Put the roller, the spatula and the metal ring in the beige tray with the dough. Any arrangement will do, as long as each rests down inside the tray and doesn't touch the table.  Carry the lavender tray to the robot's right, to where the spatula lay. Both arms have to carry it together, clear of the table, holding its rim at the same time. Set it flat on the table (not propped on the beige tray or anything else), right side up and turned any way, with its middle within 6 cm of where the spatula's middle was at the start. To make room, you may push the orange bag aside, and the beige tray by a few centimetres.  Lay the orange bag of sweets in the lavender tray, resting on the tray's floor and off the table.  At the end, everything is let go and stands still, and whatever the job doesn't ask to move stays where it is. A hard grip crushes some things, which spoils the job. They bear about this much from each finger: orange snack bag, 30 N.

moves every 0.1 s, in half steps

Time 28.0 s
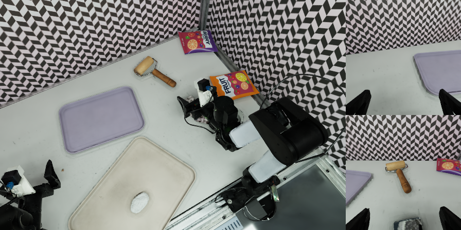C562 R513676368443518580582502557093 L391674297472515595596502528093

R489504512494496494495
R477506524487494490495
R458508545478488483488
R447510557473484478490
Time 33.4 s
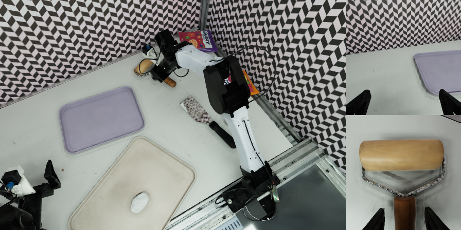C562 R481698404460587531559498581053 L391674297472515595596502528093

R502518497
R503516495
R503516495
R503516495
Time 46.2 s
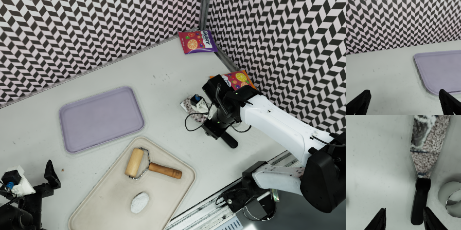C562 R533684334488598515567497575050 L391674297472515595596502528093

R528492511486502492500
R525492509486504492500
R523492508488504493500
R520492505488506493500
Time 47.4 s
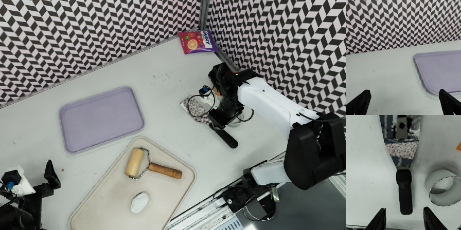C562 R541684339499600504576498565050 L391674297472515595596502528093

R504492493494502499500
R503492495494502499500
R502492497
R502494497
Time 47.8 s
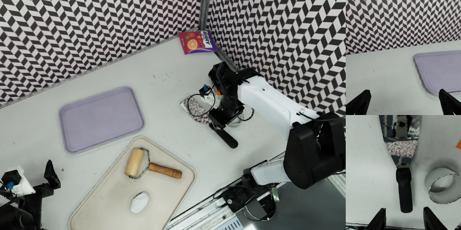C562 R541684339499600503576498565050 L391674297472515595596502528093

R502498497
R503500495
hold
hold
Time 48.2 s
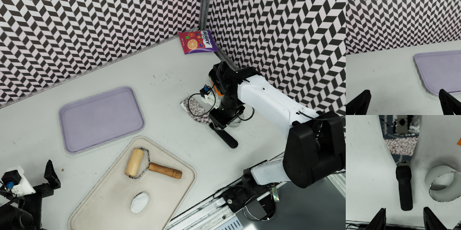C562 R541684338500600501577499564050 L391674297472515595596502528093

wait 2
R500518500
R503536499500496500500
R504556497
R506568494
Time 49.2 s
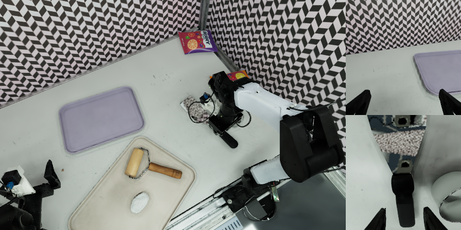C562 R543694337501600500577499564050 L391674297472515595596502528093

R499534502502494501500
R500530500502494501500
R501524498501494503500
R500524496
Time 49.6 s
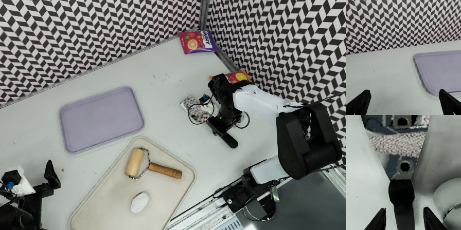C562 R542698338500600502576499564050 L391674297472515595596502528093

R500526496
R499528493
R499524493
R499516493
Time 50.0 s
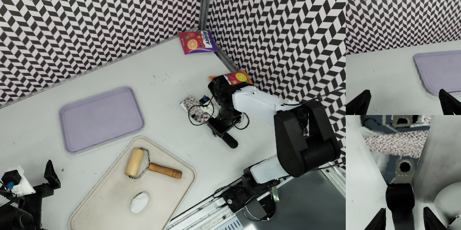C562 R543700338500600502576499565050 L391674297472515595596502528093

R499512493
R500512491
R500512491
R499512490
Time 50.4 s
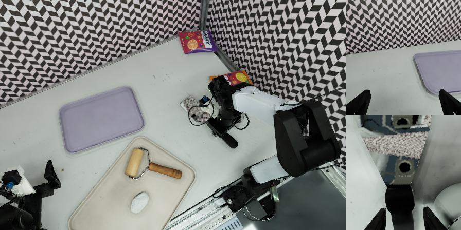C562 R543700338500600502576499565050 L391674297472515595596502528093

R500510491
R498506495
hold
hold
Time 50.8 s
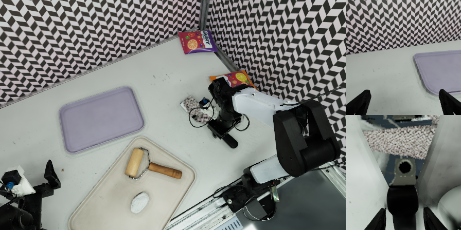C562 R543701337499600501575500566050 L391674297472515595596502528093

R498500499500500500460
R500500500500500500460
R500500500500500500477
R501500498498500499482
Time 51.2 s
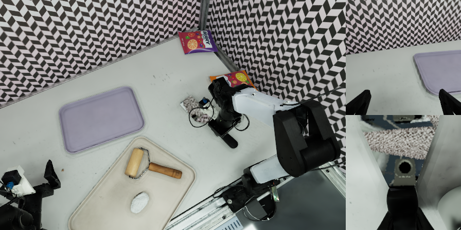C562 R542701338499600502575500566028 L391674297472515595596502528093

R501500498498500499482
R501500498498500499482
R501488498
R501476498
R501448498
R500422500
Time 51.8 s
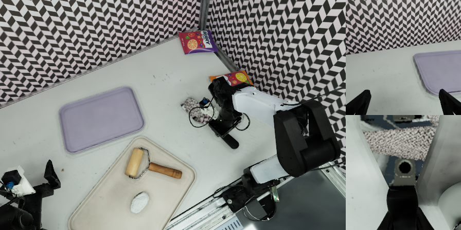C562 R543699336500600499575501566028 L391674297472515595596502528093

R497406505
R498404503506500501490
R502434497
R505460491
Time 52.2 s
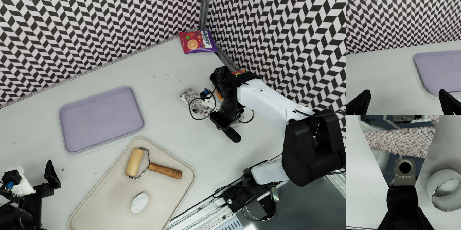C562 R542688338499600501575500566028 L391674297472515595596502528093

R504478493
R502482501
R499482506
R500482509506502501490
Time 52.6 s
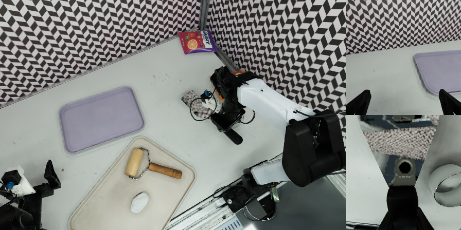C562 R543688336500600498575501566028 L391674297472515595596502528093

R499482511506502501490
R499486511506502501490
R499492506
hold
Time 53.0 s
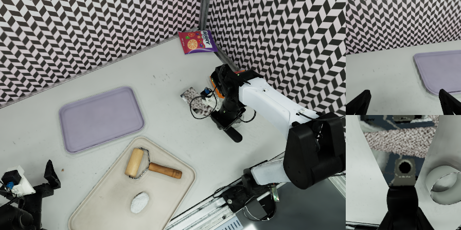C562 R543686337499600501575500566028 L391674297472515595596502528093

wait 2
R491500488500492500490
R480500475500482500490
R464502454500468500490
R454506435498458499490
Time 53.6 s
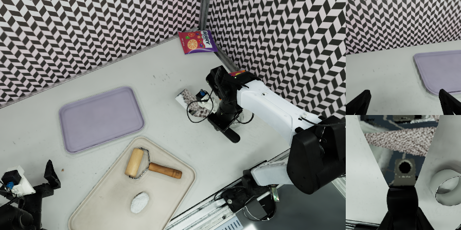C562 R538684334498600504568498573028 L391674297472515595596502528093

R452512422495452497490
R456514420493452496490
R456512423496452495490
R458512424496452495490
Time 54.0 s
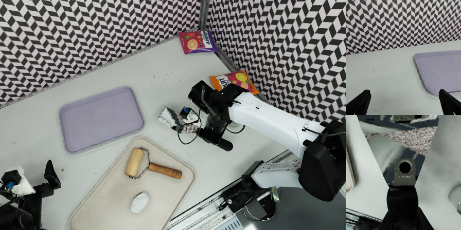C562 R528684323497600503545499589028 L391674297472515595596502528093

R457512425496452495490
R459514426496454495490
R459514426497456494490
R458514428498456495490
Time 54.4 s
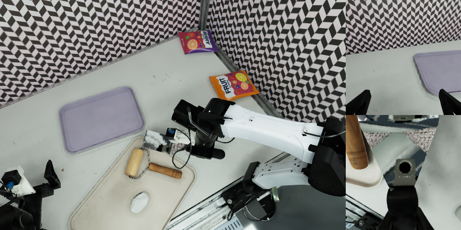C562 R520684311497600502519499598028 L391674297472515595596502528093

R457512430498456495490
R454512435498456495490
R446508437499456497490
R442504440500456500490
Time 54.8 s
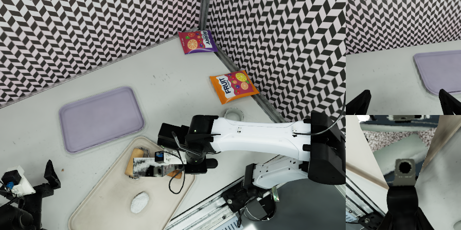C562 R513684299499600501494499600028 L391674297472515595596502528093

R439504438500454500490
R439504438500452500490
R440506436500450500490
R440506436500450500490
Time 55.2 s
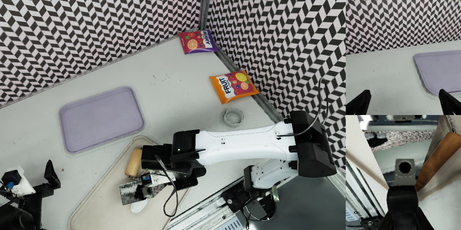C562 R504684289499600500470499595028 L391674297472515595596502528093

R441508434500448500490
R441510434500448500490
R446518437500446500490
R452522443500446500490
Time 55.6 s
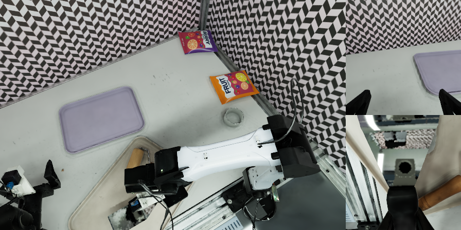C562 R495684278499600500447499585028 L391674297472515595596502528093

R459532454501446498490
R463538461500444500490
R471544470500454500490
R477546476502464501490
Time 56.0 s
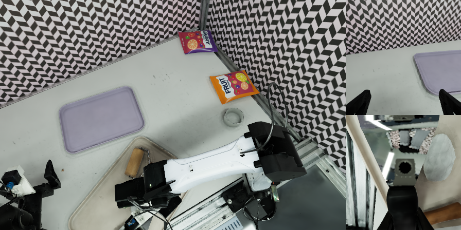C562 R490689273499600500429499571028 L391674297472515595596502528093

R482546483500476500490
R489548487500484500490
R498542492501490498490
R503544495500492496490
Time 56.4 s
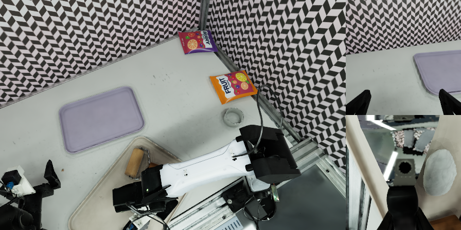C562 R488692272497600500425497567028 L391674297472515595596502528093

R506544494500494496490
R507542495501494494490
R511542497501494494490
R509540496501494494490
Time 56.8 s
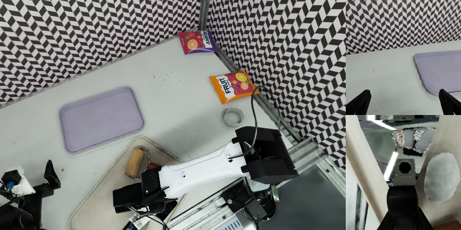C562 R487694272496600500425497566028 L391674297472515595596502528093

R512538495501494494490
R512538495499494493490
R512540495499494493490
R512538495499494493490
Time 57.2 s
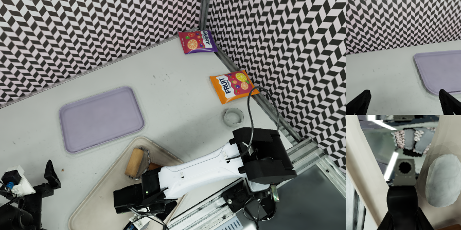C562 R487696272496600500425497566028 L391674297472515595596502528093

R514534496499494493490
R514530496499494493490
R514528496499494493490
R514528496499494493514
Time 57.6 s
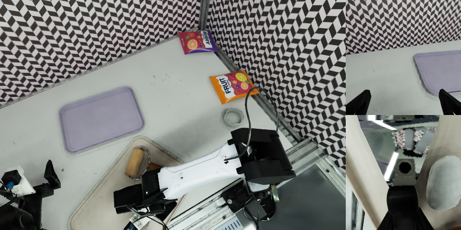C562 R487697271496600500425497566028 L391674297472515595596502528093

R514528496499494493514
R514522496499496493512
R509514496500496496500
R505506496
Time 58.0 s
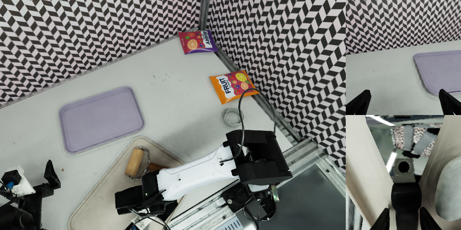C562 R488700271498600501424498565040 L391674297472515595596502528093

R505502496
R504502497
hold
hold
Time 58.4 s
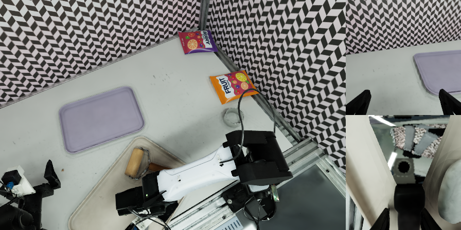C562 R488700271498600501423498564040 L391674297472515595596502528093

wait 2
R502484501
R502468501
R505436507501502498500
R502406513501504498500
R510400535502508501500
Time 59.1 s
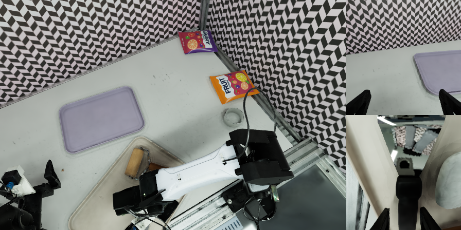C562 R489694271501600501423500564040 L391674297472515595596502528093

R524408559504510500500
R539428577506512497500
R543450586508510493500
R541464590509508496500
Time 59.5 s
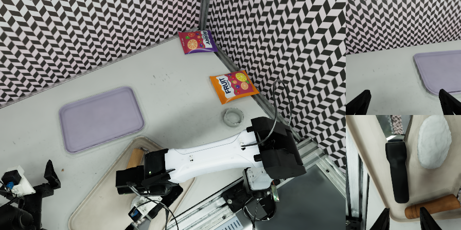C562 R493686281503600501428501569040 L391674297472515595596502528093

R541474594511506497500
R546482597511506497500
R547486595510504494500
R546486593510504494500
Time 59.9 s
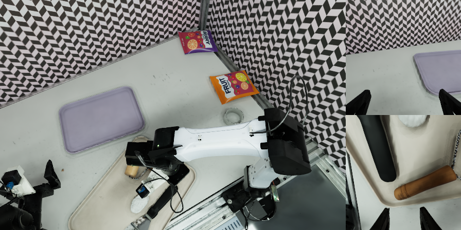C562 R498685294505600503432501573040 L391674297472515595596502528093

R545486592512504495500
R547486591512502495500
R549486592512502495500
R536486566509500496500
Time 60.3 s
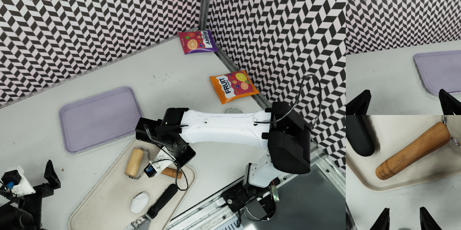C562 R503685307507600506436500577040 L391674297472515595596502528093

R537486565509500496500
R539486570510500494500
R544486585510504494500
R548486594511506492500
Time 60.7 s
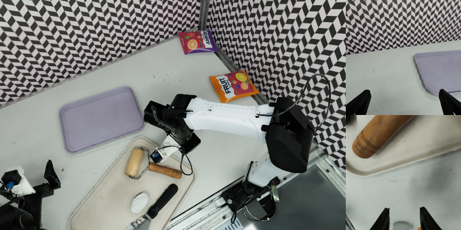C562 R509685320510599508439500579040 L391674297472515595596502528093

R545486592511504492500
R542486593511502492500
R525486569508500493500
R521486572510500494500
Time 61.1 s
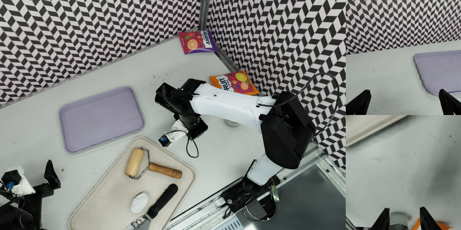C562 R516685331514599509442501582040 L391674297472515595596502528093

R525486578510500494500
R533486592510504494500
R527486575509504496500
R525486574510502494500
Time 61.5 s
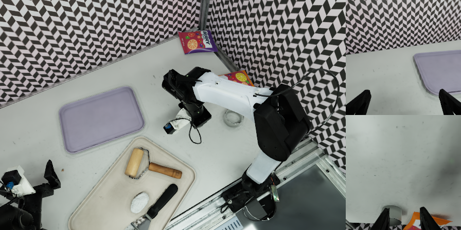C562 R520686341516598510445501584040 L391674297472515595596502528093

R527486577510502494500
R533486592511504492500
R542486601511506492500
R542484600512506491500
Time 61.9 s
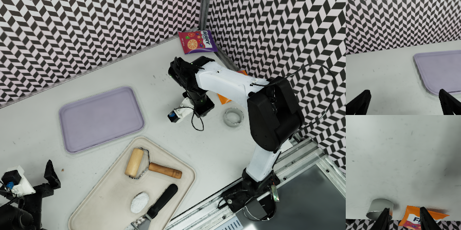C562 R524686351518598510448501585040 L391674297472515595596502528093

R541484599510504490500
R543484598510506490500
R544486594510506490500
R542486584509504489500
